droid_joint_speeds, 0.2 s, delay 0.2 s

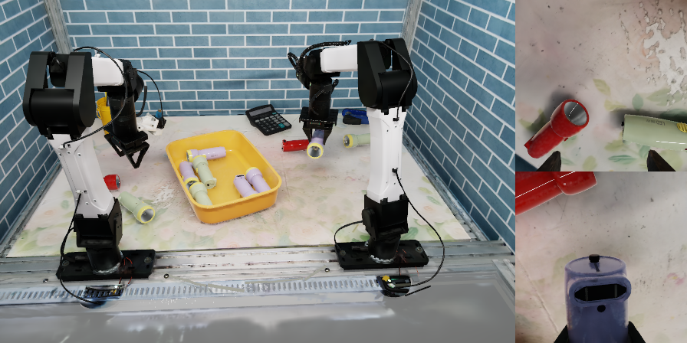R joints 16 107 87 -65 6 33, 360 -218 108, 11 -7 -99, -30 -95 3, 36. L joints -4 87 66 -63 -6 41, 278 300 113, 10 10 -99, -70 -70 -14, 62. Camera -596 13 664, 82 -5 -57, -6 -100 1

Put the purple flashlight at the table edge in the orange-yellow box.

[0.64, 0.16, 0.21, 0.22, 0.17, -0.19, 1.00, 0.58, 0.46, 0.18, -0.03, 0.03, 2.09, 0.34]
